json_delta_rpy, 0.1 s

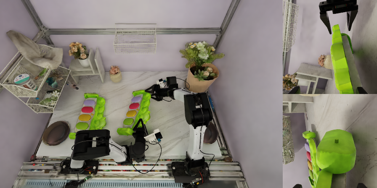R 453 -81 97, 24 88 -42, -6 -42 -91, 61. L 208 -39 135, 100 -9 -3, -5 -26 -96, 61. Camera -139 -46 894, 59 2 -81, 2 -100 -1

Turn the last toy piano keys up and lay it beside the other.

{"right": {"position": {"x": -3.4, "y": -1.0, "z": 1.0}, "rotation": {"roll": -0.9, "pitch": 0.0, "yaw": -3.1}}, "left": {"grip": 0.68}}
